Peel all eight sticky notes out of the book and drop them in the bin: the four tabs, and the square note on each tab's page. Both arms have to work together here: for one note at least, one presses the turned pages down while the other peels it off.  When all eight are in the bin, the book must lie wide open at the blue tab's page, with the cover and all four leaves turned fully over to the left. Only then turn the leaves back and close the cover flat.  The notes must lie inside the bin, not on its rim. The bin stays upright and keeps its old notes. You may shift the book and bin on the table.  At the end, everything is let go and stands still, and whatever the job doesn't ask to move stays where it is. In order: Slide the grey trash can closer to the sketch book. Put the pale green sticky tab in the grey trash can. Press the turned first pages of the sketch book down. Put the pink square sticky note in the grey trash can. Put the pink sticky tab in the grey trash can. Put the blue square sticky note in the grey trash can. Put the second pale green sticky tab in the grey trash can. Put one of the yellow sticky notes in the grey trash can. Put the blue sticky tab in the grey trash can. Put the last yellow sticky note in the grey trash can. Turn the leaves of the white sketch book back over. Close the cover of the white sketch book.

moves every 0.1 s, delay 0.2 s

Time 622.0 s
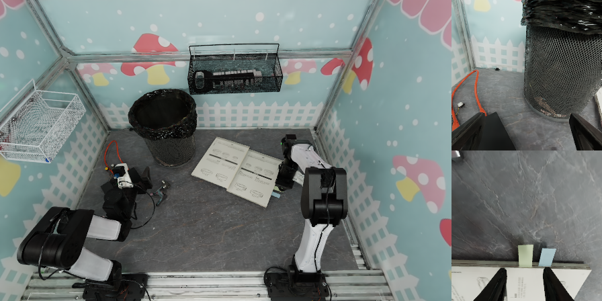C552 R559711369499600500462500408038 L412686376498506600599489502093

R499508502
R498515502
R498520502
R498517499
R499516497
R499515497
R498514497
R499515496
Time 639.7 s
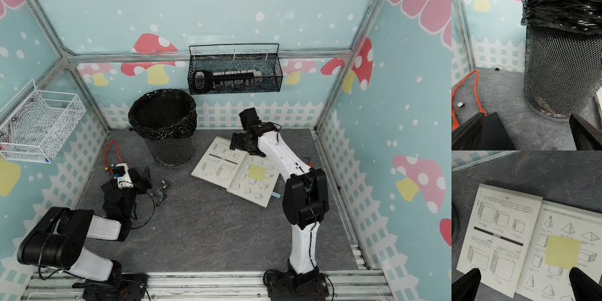C552 R522684398491589545597518483093 L412686376498506600599489502093

R523550483478505496500
R517541485482504496500
R514537485484503497500
R511533486486502497500
R511532487486502497500
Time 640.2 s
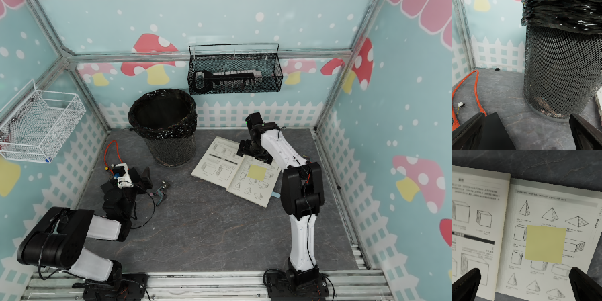C552 R531696395497596528596511473094 L412686376498506600599489502093

R510532488487502497500
R510531489487502497500
R509529488488502497500
R508527489488502498500
R508527488489502498500
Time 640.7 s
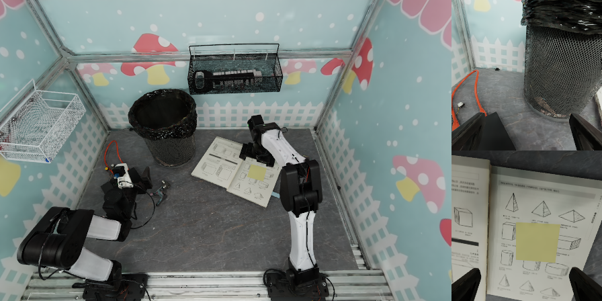C552 R534701393499598520595507470094 L412686376498506600599489502093

R508527489489501498500
R507526488489501498500
R505525488490500498500
R503522489491500498500
R503520490492500498500
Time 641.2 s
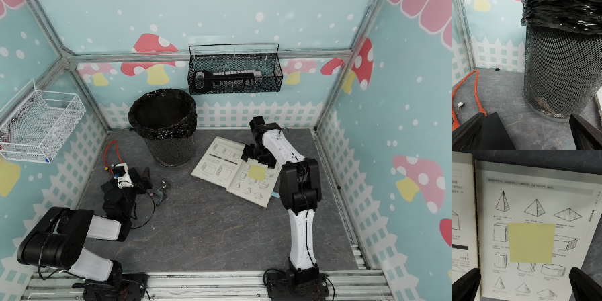C552 R536703392499599516594506467094 L412686376498506600599489502093

R503520490492500498500
R503520490492500498500
R502518491493500498500
R502512493495500499500
R501505496
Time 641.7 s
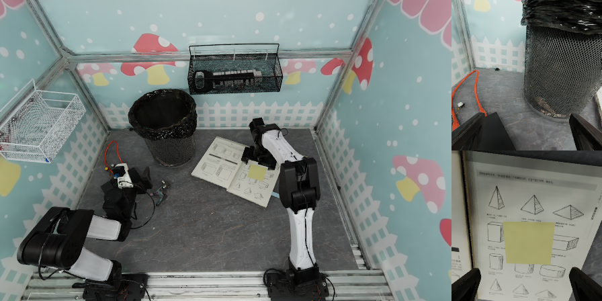C552 R536707391500599512594504467094 L412686376498506600599489502093

R501501498
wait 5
R500511501
R501520502
R501522502
R501523503
R500519504
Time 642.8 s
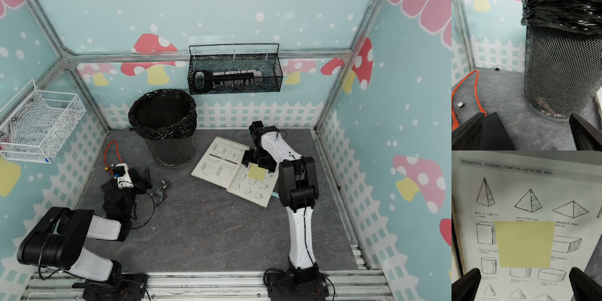C552 R537711389501600508594502467094 L412686376498506600599489502093

R499514504
R499513504
R499512504
R499512503
R499512502
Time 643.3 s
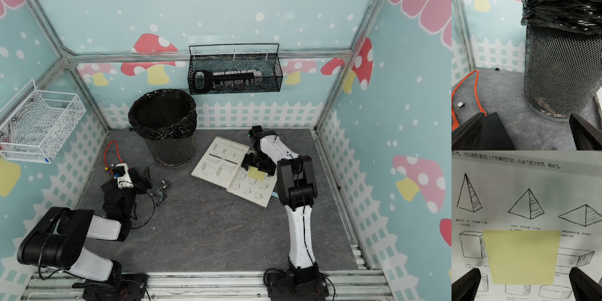C552 R537717390501600508594502466094 L412686376498506600599489502093

R499512502
R499513502
R499510502
R499509502
R500509502501500500487
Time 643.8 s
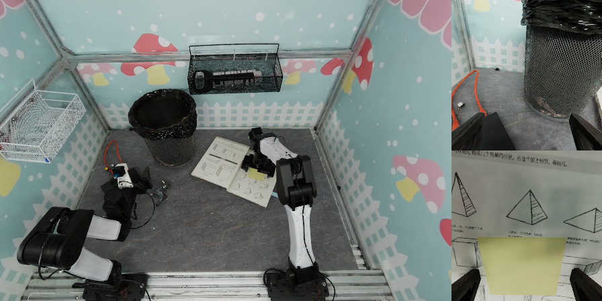C552 R537719390501600508594502466094 L412686376498506600599489502093

R500509502501500500487
R499509501500500500493
R498509501
R499509501
R499509501
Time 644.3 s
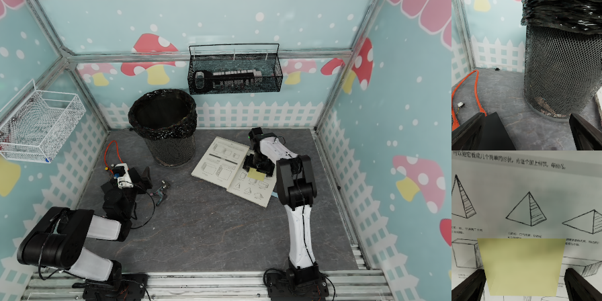C552 R537719390501600508594501466082 L412686376498506600599489502093

R499509501500500500486
R499509501500500500486
R499509500500500500492
R499509499500500500494
R500509499500500500494
R500509499499500500494
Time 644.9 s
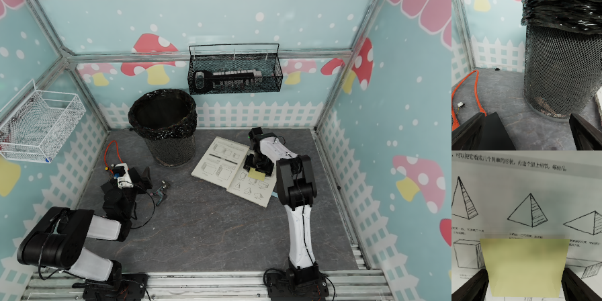C552 R537719390501600509594502466075 L412686376498506600599489502093

R500509499499500500504
R499509499
R499509499
R499509499
R499509499
R500509499
R500509499
R499509499
R499502499
R499494499
R499486500500499500500
R498477500501499500500
R491461505509496502500
R485446509517493503500
R479432512524490504500
R473421515530488505500
R469423519532488505500
R470431520532489504500
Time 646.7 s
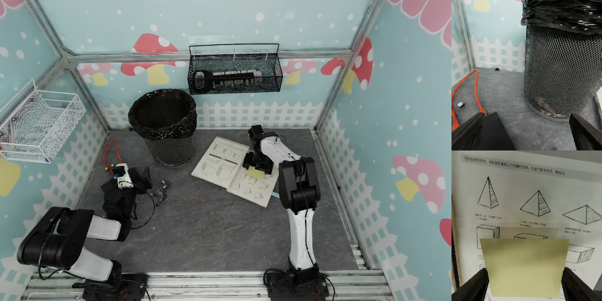C552 R534711390499598518595507471075 L412686376498506600599489502093

R470438520532490503500
R470440520532490503500
R470436522534491503500
R469430524535491503500
R469427524536491504500
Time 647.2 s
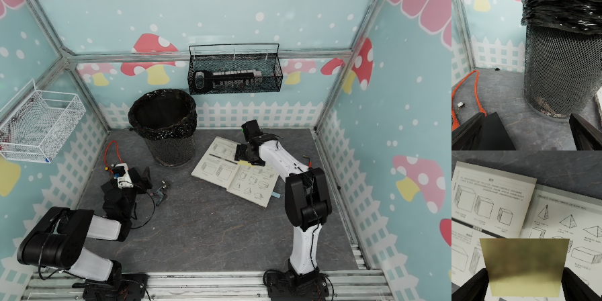C552 R523695395489588546598518488075 L412686376498506600599489502093

R469425523537491504500
R470425521537492504500
R469423520537492505500
R469421520537492505500
R479431515530494505500
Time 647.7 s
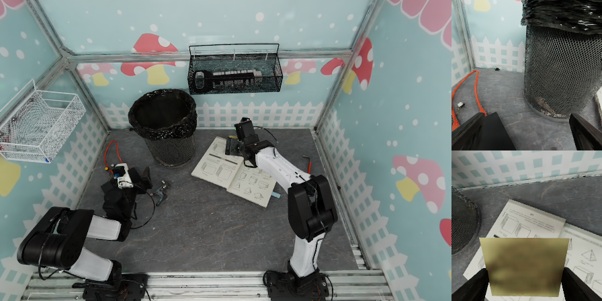C552 R511681401480569570597521507075 L412686376498506600599489502093

R479430514530494505500
R477426512532494505500
R472421512535493506500
R478431507529494505500
R478431507529494505500
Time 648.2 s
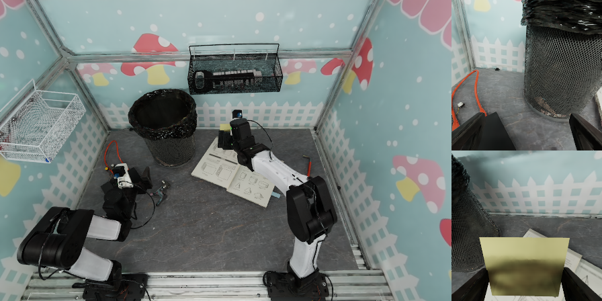C552 R502668408471547583595520522075 L412686376498506600599489502093

R477431508530494505500
R471428509533492506500
R466427509534491506500
R464427510535490506500
R463422508537490507500
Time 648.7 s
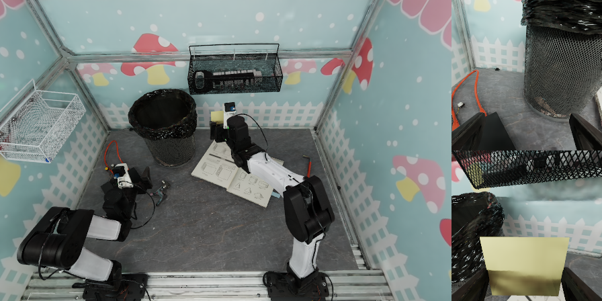C552 R494654412463522590593515534075 L412686376498506600599489502093

R473430502530492507500
R472433499530492507500
R470435498531492507500
R460439500527491507500
R455447498520491505500
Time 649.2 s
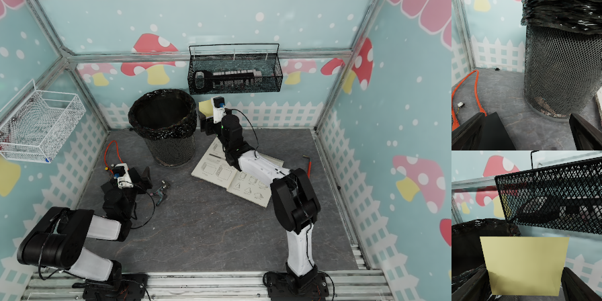C552 R482644418454496589588506546075 L412686376498506600599489502093

R453451496514491505500
R466455494511494504500
R467466495507494503500
R464478497505495502500
R459484500504494501500
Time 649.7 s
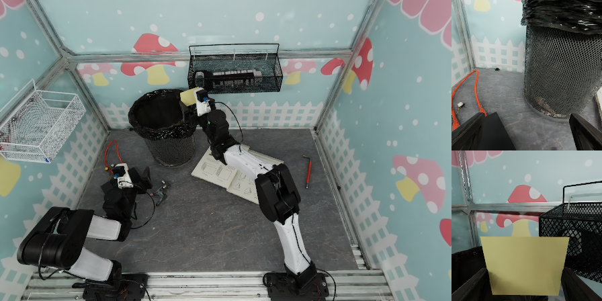C552 R466633421446480582583501556075 L412686376498506600599489502093

R464488497503495501500
R469488496502495500500
R475484496503496501500
R478479496504497502500
R480480494504497502500
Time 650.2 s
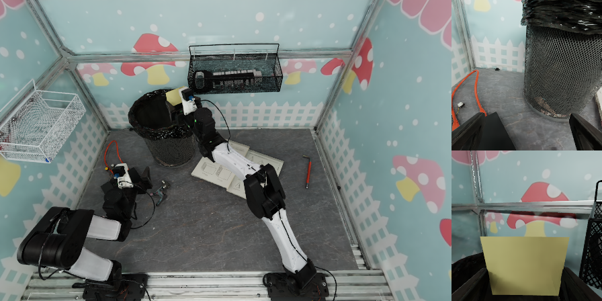C552 R452635423441480578580501560075 L412686376498506600599489502093

R482482493503497501500
R485483494503498501500
R487483494503498502500
R489482494503498502500
R489482493503498502500
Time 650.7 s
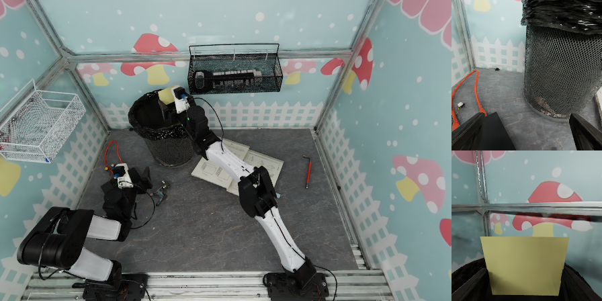C552 R446634424439480577578501563075 L412686376498506600599489502093

R488482493504498502500
R490481492504498502500
R493481492504498502500
R496482492503499502500
R498480491504499502500
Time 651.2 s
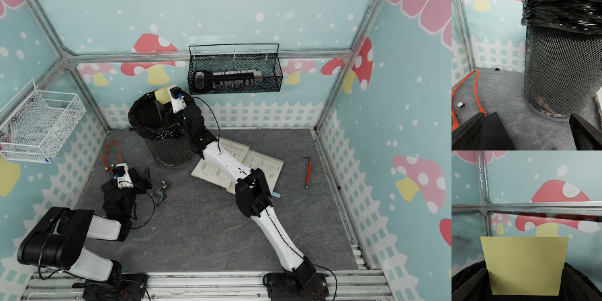C552 R443635425438480576577501563075 L412686376498506600599489502093

R498479491504499503500
R498478491504499503500
R498479492504499503500
R500481493504500502500
R501488496
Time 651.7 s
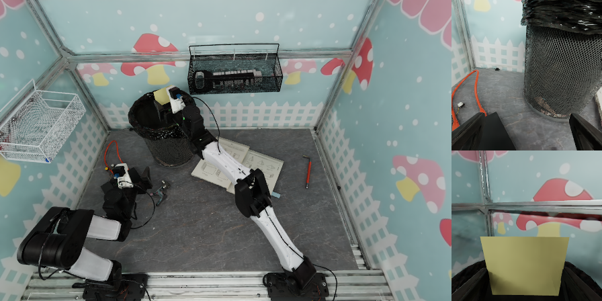C552 R441634424437480575577501564075 L412686376498506600599489502093

R502494499
R503494499
R502494499
R502494499
R502495499
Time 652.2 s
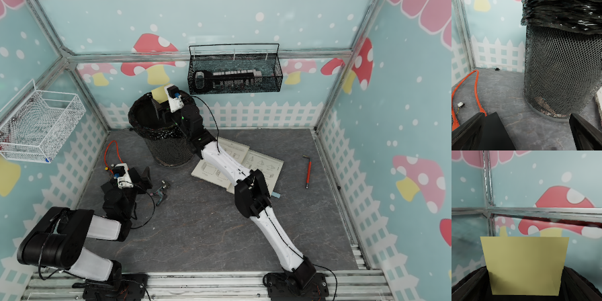C552 R441632423437478575576500564075 L412686376498506600599489502093

R502494499
R502495499
R502495499
R502496499
R502496499
R501497500
R501497500
R501497500
R501497500
R501497500
R501497500
R501497500
R501497500500500501514
R501497500500500501509
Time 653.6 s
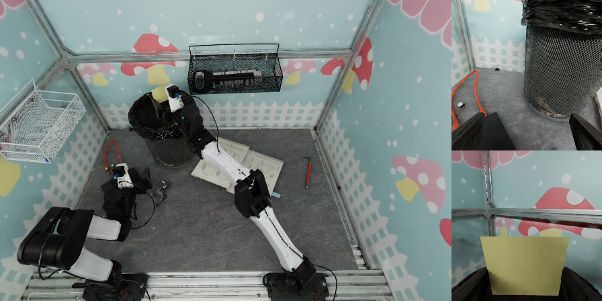C552 R441631423437477574576500564075 L412686376498506600599489502093

R501497500
R501498499
hold
hold
R500503501
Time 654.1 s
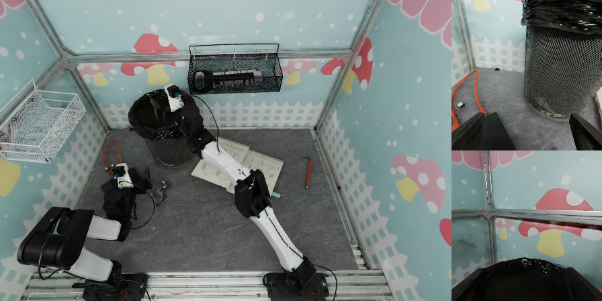C552 R441630423437477574576500564084 L412686376498506600599489502093

R514505500495503502500
R529505498491507505500
R537501497490509507500
R545487496491511511500
R550484498492513513500
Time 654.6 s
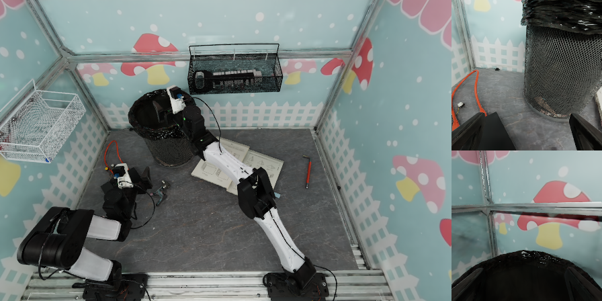C552 R444633421439483577578504563084 L412686376498506600599489502093

R546493500490513511500
R545502499489513511500
R544510498487513510500
R538516499487512508500
R539517498486513509500
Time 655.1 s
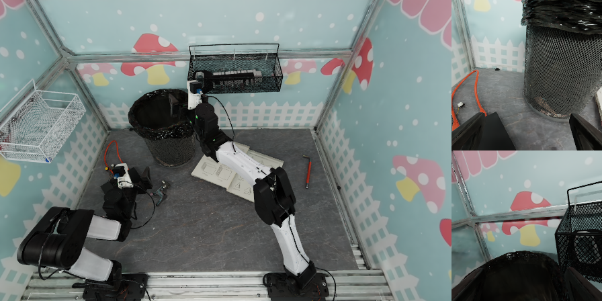C552 R462626417452485586584520550084 L412686376498506600599489502093

R541521496484514510500
R534524496485512508500
R534526496484514508495
R534530495483515509495
R536539492480517509494
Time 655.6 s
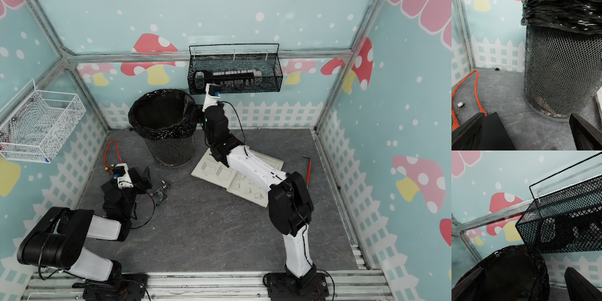C552 R476628414466493594586537534083 L412686376498506600599489502093

R537542489478518510500
R537544487478518510494
R538547486478518511500
R537551484478519510494
R536553483477519510500
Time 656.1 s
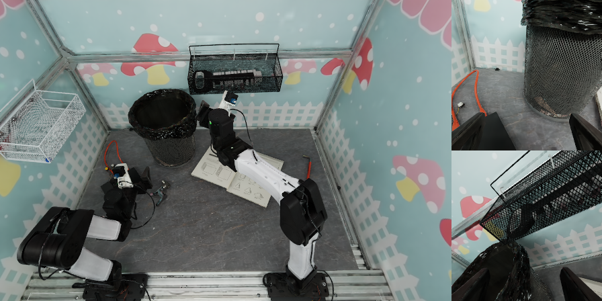C552 R489635408484509598584554509073 L412686376498506600599489502093

R535554482477519510494
R536555481477519510500
R537555479477519509494
R537554478477519509500
R538554478476519509495
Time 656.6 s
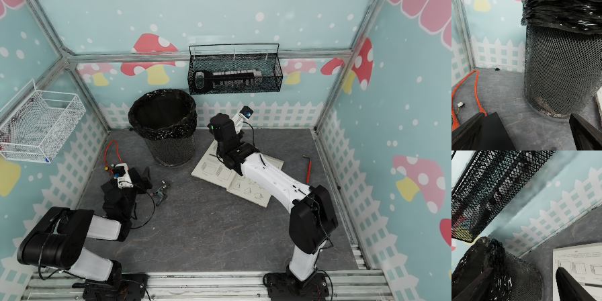C552 R501647401499530595572566480064 L412686376498506600599489502093

R539554476476519509500
R538554475476519508494
R537553473476518509500
R535552472476517509494
R535552471476517509500
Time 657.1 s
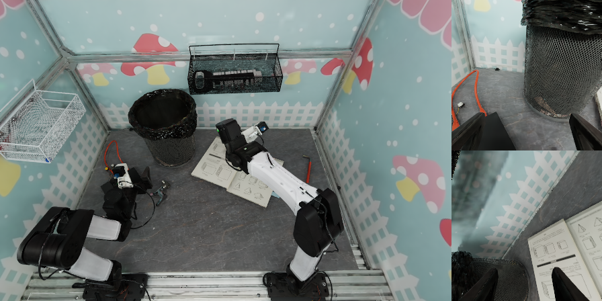C552 R513659394512553584554568450056 L412686376498506600599489502093

R534552470476517509494
R533552469475516509500
R533552469475516510495
R532550468475516510500
R531549467475516510494
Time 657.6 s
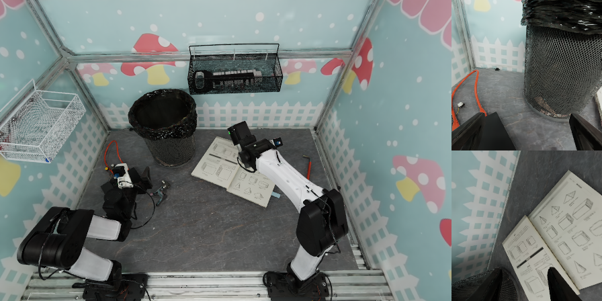C552 R524671387517571568532561428047 L412686376498506600599489502093

R529548466475515510500
R529549466475515510494
R528550466475515510500
R527551466475514510500
R525552466474514510500
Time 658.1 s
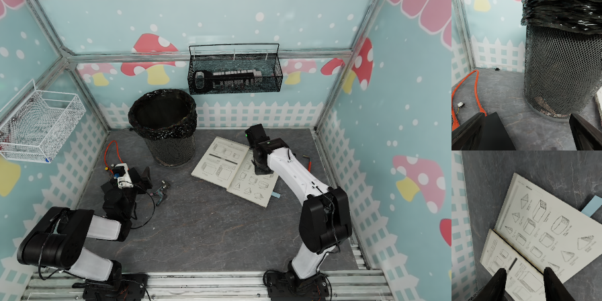C552 R537684379516587547506546412039 L412686376498506600599489502093

R517544472478509507500
R514545473478508506500
R514545473479508506500
R514546472478508506500
R512539475481506504500
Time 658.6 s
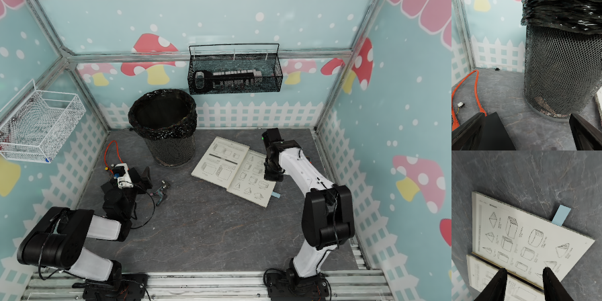C552 R546694372508596528484529405037 L412686376498506600599489502093

R509534477482505503500
R508532477483504503500
R508533477484504502500
R509532476484504502500
R507530477484503501500
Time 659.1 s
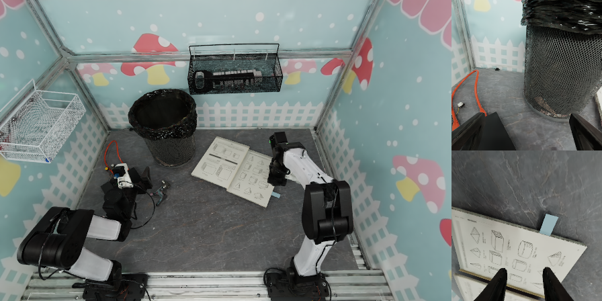C552 R550701370503598518475518405037 L412686376498506600599489502093

R506528479485503501500
R506528479485503501500
R507528478485503501500
R506527478485502501500
R504525479486502501500
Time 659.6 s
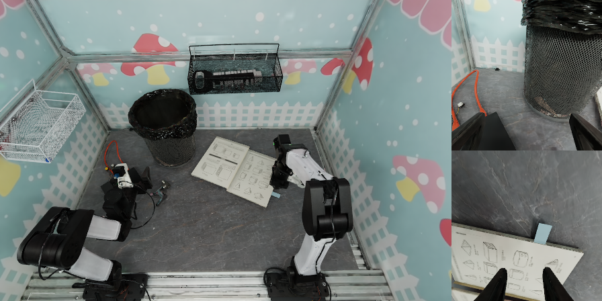C552 R552705368500599514471513405037 L412686376498506600599489502093

R502523479487501500500
R502521480487500499500
R502521480487500499500
R502520481488500499500
R502517482489500499500
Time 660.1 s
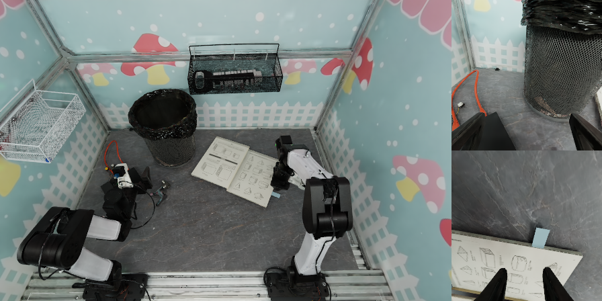C552 R553707367498599511469510405037 L412686376498506600599489502093

R502509487493500499500
R501503493496500499500
R501501497
hold
hold
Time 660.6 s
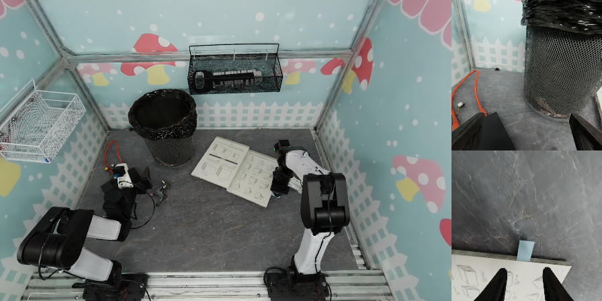C552 R553711363499600501469501405037 L412686376498506600599489502093

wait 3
R501507501
R501513502
R501517502501501500500
R500514503
R500511505
R500508507503501500500
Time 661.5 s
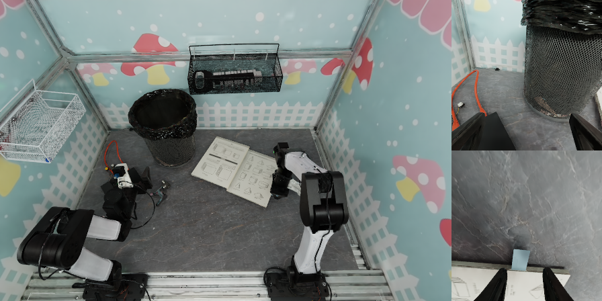C552 R553715361499600498469498405037 L412686376498506600599489502093

R500509506
R500510505
R500510504
R500510504
R500507504
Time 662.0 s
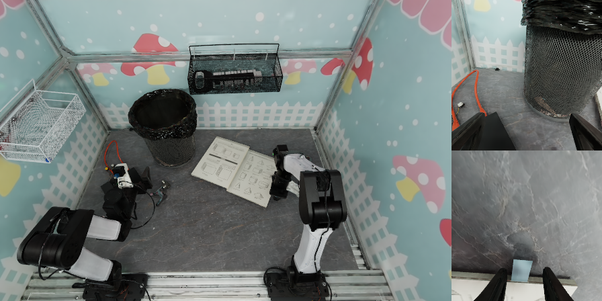C552 R553718362499600499469499405037 L412686376498506600599489502093

R500504504
R500501504
R500501503
R500501502502500500491
R500500502501500500491
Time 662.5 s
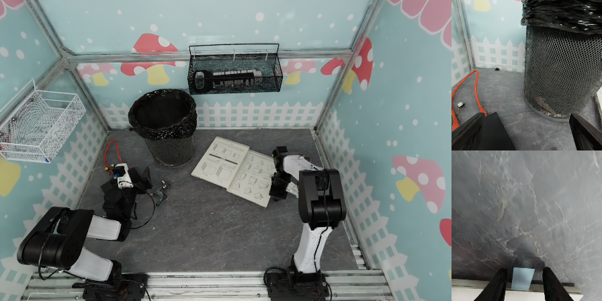C552 R553720362499600500469499405037 L412686376498506600599489502093

R500499501501500500495
R500498502
R500498501
hold
R500498501500500500492
R500498501500500500492
hold
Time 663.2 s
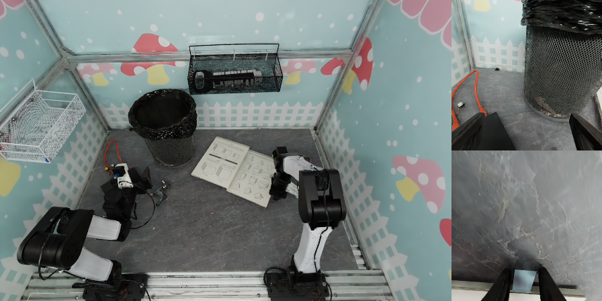C552 R553721362499600500468500405027 L412686376498506600599489502093

hold
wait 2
R500498500500500500492
R500498500500500500492
R500499500500500500493
R500500499500500500495
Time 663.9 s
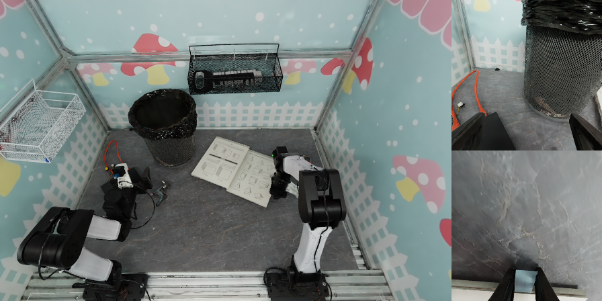C552 R553721363499600501468501405019 L412686376498506600599489502093

R500500500
hold
R500500500500500500506
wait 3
R499495500
R499491500
R499487501
R499483502
